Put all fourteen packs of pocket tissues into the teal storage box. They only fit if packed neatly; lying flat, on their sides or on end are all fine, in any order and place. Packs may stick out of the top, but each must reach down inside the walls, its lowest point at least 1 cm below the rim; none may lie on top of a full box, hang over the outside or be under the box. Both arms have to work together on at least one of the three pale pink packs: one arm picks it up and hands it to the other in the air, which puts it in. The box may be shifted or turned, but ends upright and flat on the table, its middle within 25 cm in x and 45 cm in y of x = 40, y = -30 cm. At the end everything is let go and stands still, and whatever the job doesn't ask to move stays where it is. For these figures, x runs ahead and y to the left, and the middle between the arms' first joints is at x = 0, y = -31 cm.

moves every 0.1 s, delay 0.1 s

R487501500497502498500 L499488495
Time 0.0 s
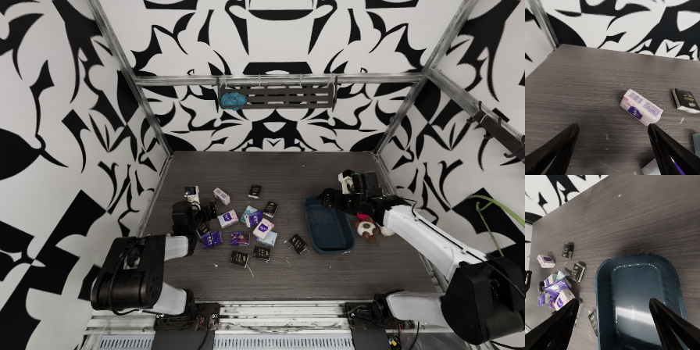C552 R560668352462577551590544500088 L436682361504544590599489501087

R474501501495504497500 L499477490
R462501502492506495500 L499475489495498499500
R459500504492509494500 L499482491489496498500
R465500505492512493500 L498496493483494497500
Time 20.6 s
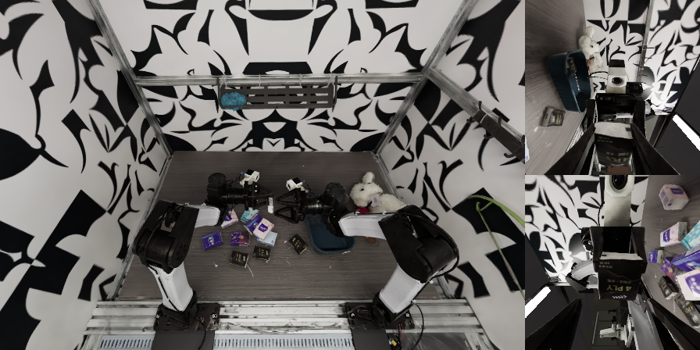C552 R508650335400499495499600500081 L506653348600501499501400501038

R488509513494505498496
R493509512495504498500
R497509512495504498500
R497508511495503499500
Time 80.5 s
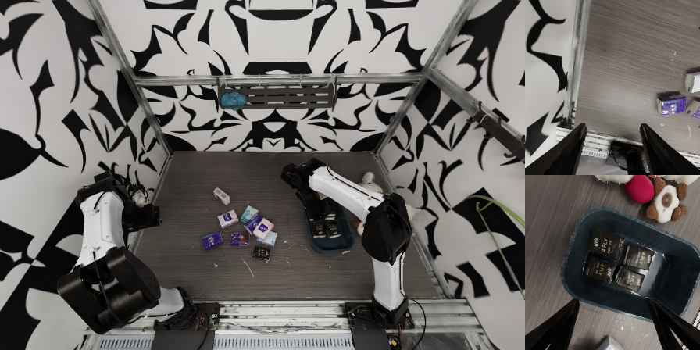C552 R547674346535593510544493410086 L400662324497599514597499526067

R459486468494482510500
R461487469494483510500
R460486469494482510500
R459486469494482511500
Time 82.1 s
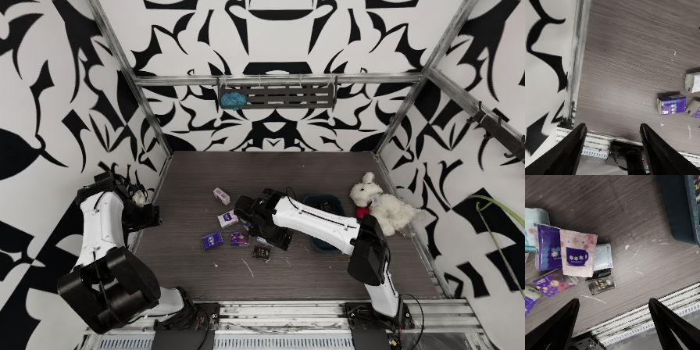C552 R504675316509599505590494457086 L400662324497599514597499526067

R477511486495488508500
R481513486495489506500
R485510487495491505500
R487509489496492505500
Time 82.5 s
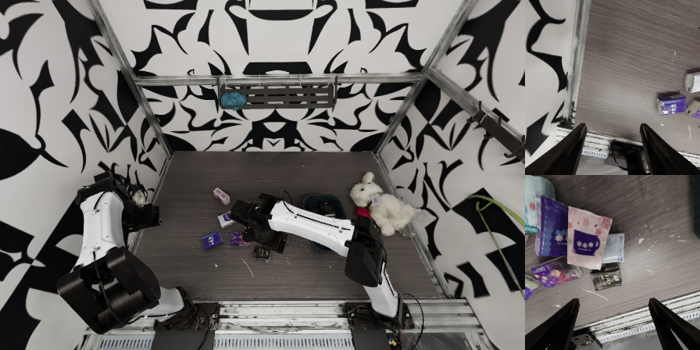C552 R500678314505600504594497465087 L400662324497599514597499526067

R489508490496492505500
R491509490496492505500
R490507491496493505500
R490506492496493505500
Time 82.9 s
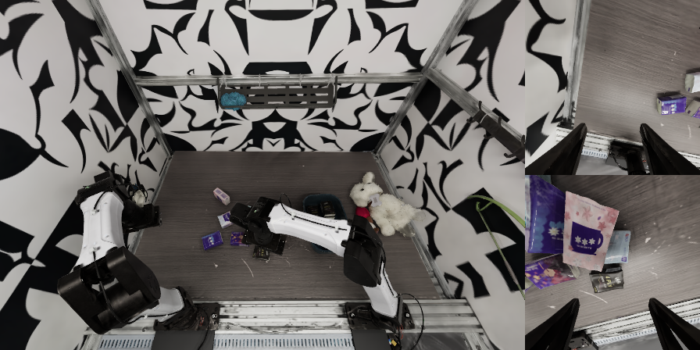C552 R500682313504600503595497469087 L400662324497599514597499526067

R490504492496493506500
R491504492496494505500
R492501492497495504500
R491497493497496504500
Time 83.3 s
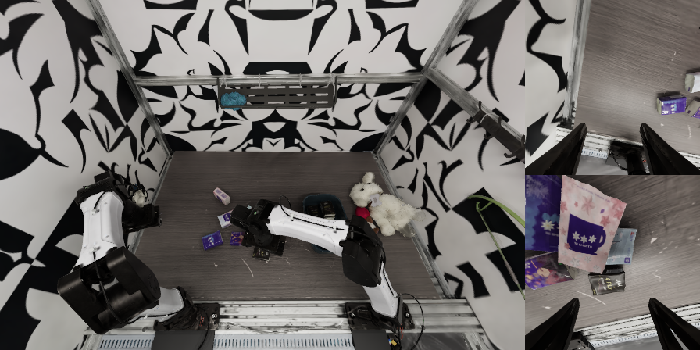C552 R499684313503600502596498473087 L400662324497599514597499526067

R492497493497497504500
R493497493497497504500
R493497493497497504500
R494497494498497503500
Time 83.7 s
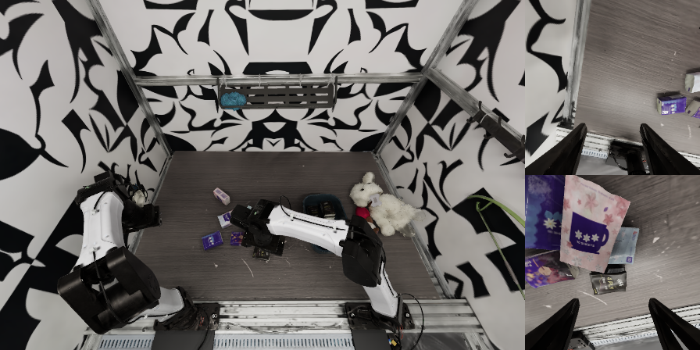C552 R498684312502600501596498474087 L400662324497599514597499526067

R496497495498498502500
R497497497
R498497498
R499497500
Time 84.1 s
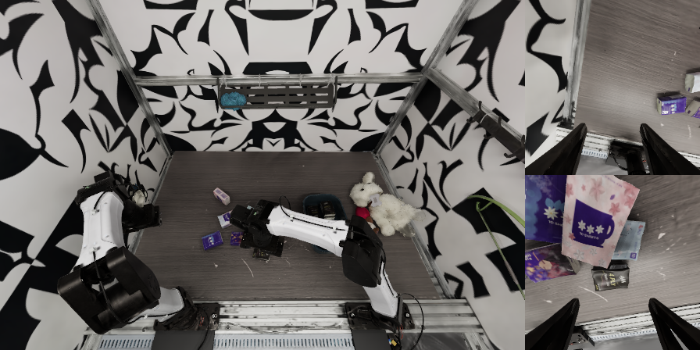C552 R497684311500600499597500475087 L400662324497599514597499526067

R499497500
R499497501
R499498501
R499498501
hold
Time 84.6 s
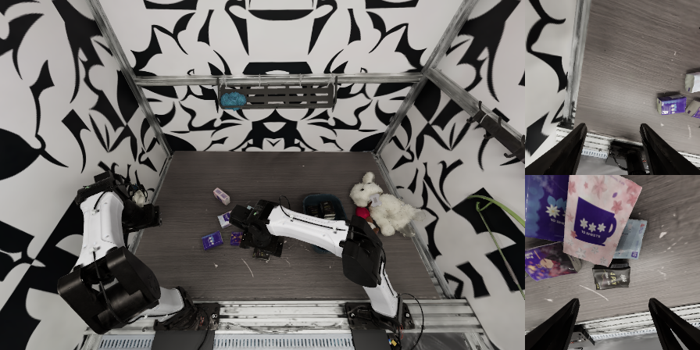C552 R497684311500600498597500476087 L400662324497599514597499526067

hold
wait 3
R500514502501495500500 L513501506499507501500
R499529504501489500500 L527503511499514501500
R500538504501489500500 L538505515498520501514
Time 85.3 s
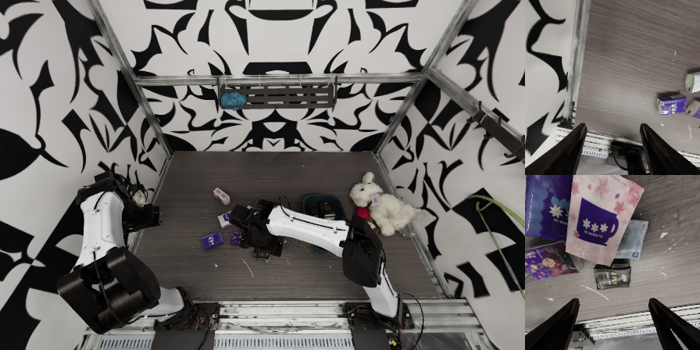C552 R497684311499600499597501477087 L401662325497599513597500524067

R500542505501491499500 L543506516497523501514
R498535505501495500500 L532505511498518501508
R498531505501497500500 L531506510498518501500
R499527505 L533507511497520501500
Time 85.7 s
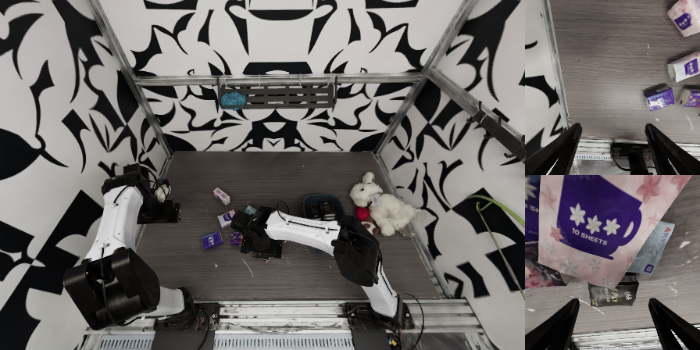C552 R497693311499600499599500485087 L414663330499599513600501502080

R501523504 L529508510497517501500
R502520503500499499493 L532508512497519501500
R503516503500500498493 L533507513497520501500
R503513503500500498495 L529505513498518501500
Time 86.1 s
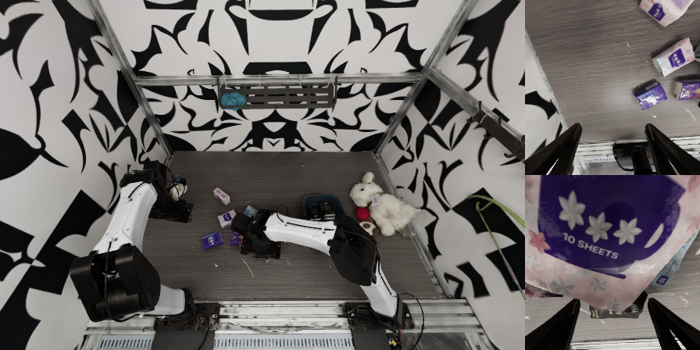C552 R496696311498600499599502486082 L424665333500600509599502483080

R504513503500500498491 L532503516499519501500
R504512503500500498491 L533501518500520502500
R504511503500500498495 L529500516500517501500
R504510502500500498474 L532502517499519501500
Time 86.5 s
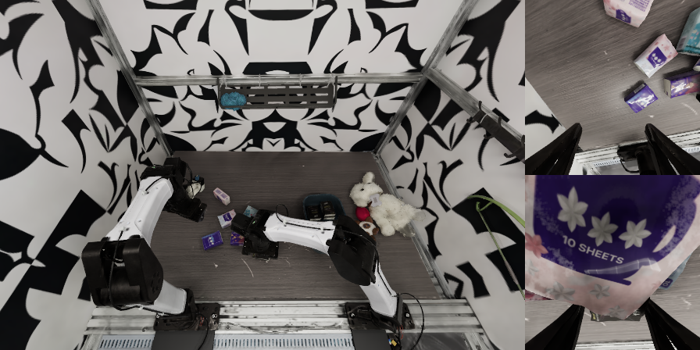C552 R496697312498600499599502487072 L432667337500600507594502467080

R504508501500500499474 L533503517499520501500
R502504501501500499486 L528502515499518501500
R502503500501500499493 L533504514499520501500
R502501500500500499493 L534504514499521501500
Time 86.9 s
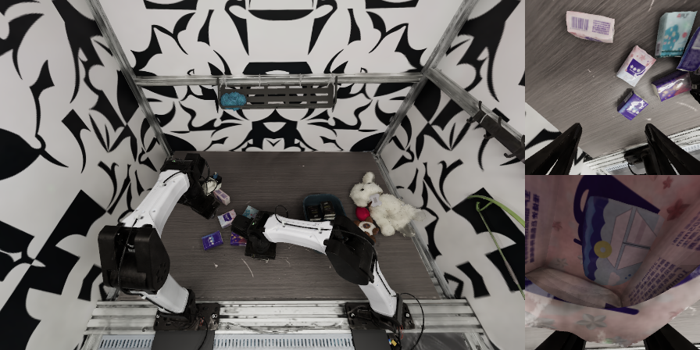C552 R496699311499600499599501487054 L444668343501600506585502447080

R503501501500500499493 L529504513499518501500
R502489501 L532509513498520501500
R502477500 L532512514498521501500
R502475500 L528511512498518501500
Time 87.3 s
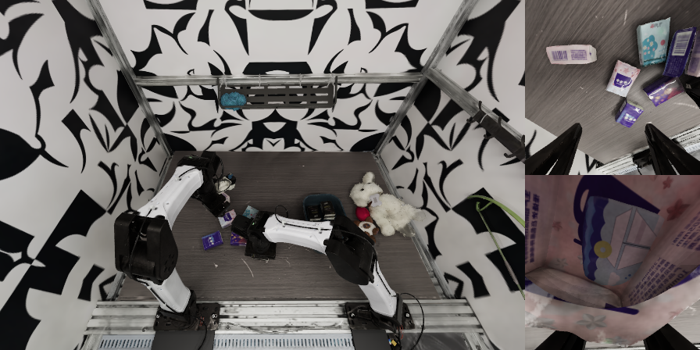C552 R496699311499600499599501487054 L454670347501600504573502432080

R501462500 L525515510499518501500
R499452500500499501490 L519517509499517501500
R498441500501498502490 L519520510499518500500
R507438500501497502490 L516522508499517500500
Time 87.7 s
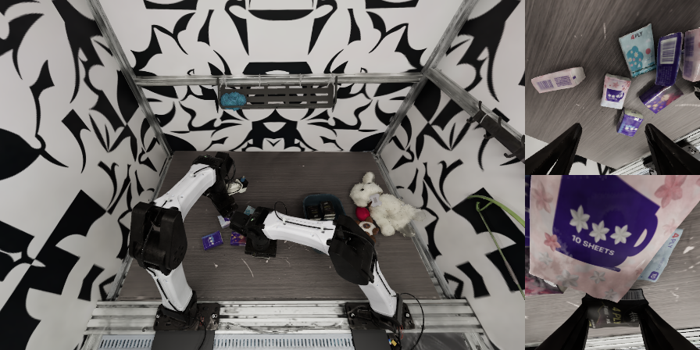C552 R496693312502600499599498488054 L461675349500600501561501421080

R519439499500497502490 L511521507500515500500
R526439499500496502490 L508519505501514500500
R534447502500497503490 L506516501500510500500
R540457504500497503490 L505513499498507500500
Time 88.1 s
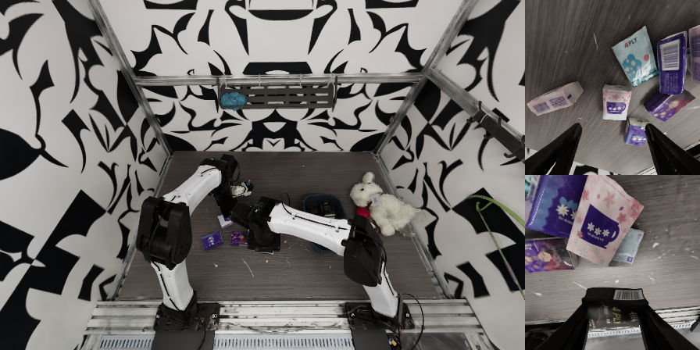C552 R501680312502600499600497491053 L463680351500600502550502413080

R545467503500496503490 L504509499498505500500
R533476501500496502490 L503507498498504500500
R531481501500496503490 L503505498499503500500
R533484502501495504490 L503505497
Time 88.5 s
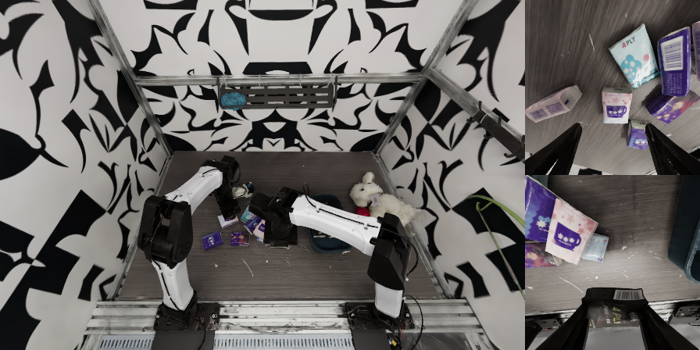C552 R513674314503600498600497493053 L464682352500600502547502412080

R541485502501495504490 L503505497
R528482505502497506490 L502505497
R525482506503496507490 L501503498
R527486506503495506490 L501502499
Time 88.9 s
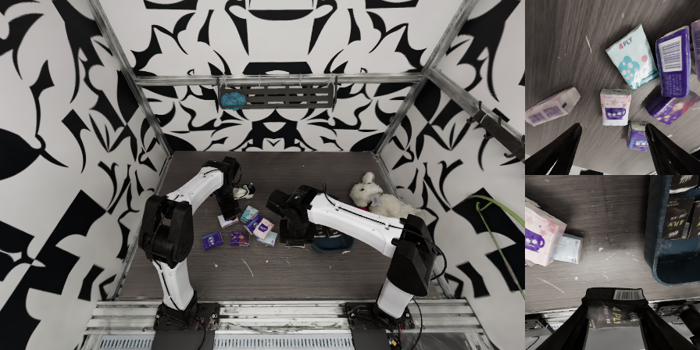C552 R526673315505600497600495496053 L464683351500600501545501411080

R537488505502495505490 L501500499
R526486506502497505490
R525486506503496506490
R528488505503495505490
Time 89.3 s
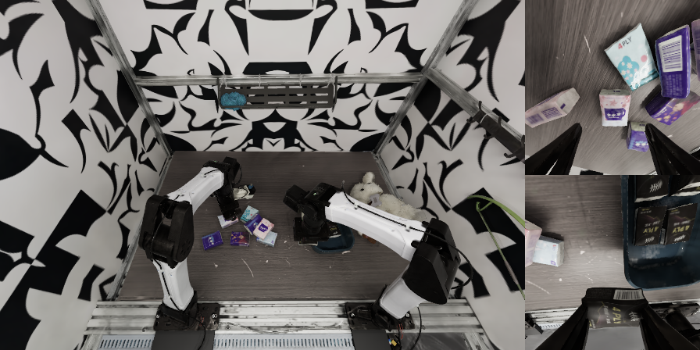C552 R537673317504600497600496498053 L464683351500600501545501411080

R538490504502494505490
R527488505503496505490
R525491505503495505490
R525496505503494505490
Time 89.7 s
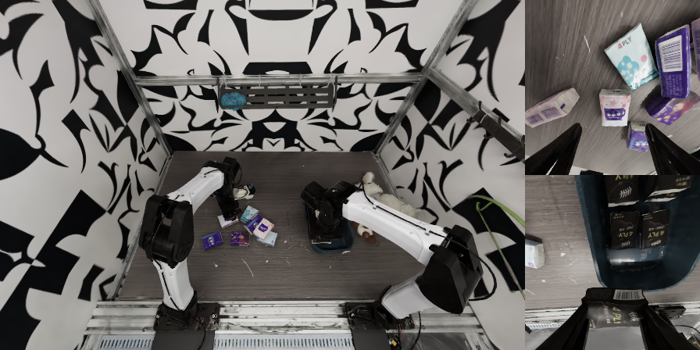C552 R549673318504600497600496500053 L464683351500600501545501411080

R527498504502494505490
R524499506503496505490
R515500505504495506490
R510502504504495505490
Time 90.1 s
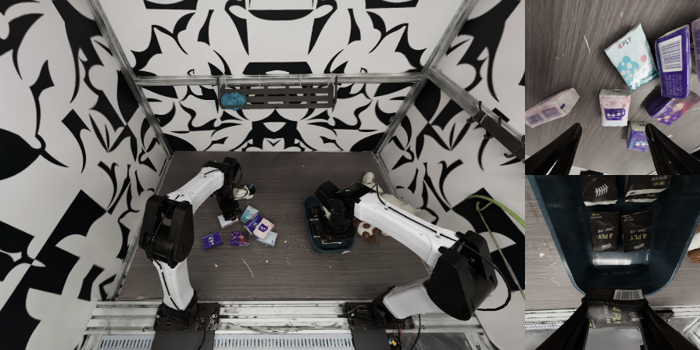C552 R559676318504600495600496503053 L464683351500600501545501411080

R507501505504496505490
R502497506505497505490
R499496506505498506490
R498497505505498505490
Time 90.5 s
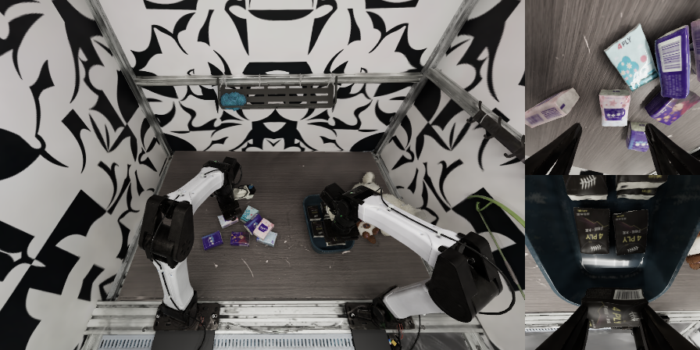C552 R563679319504600495600496507053 L465683351500600501545501411080

R498498504504499505490
R497499504504499505490
R497499505504500505490
R497498505504500505490
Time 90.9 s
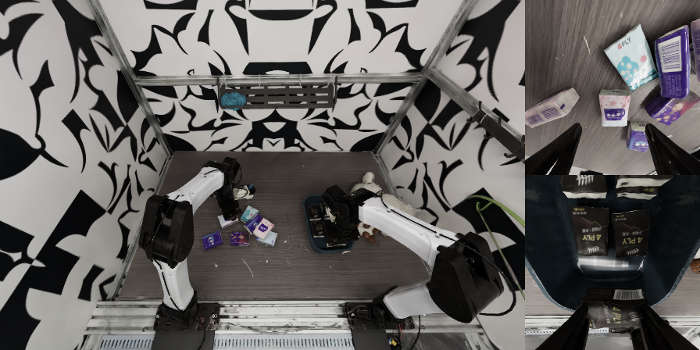C552 R564682319504600496600497508053 L465683351500600501545501411080

R496496505504500505490
R496494504504500505490
R495492504504500505490
R495491503503501504490
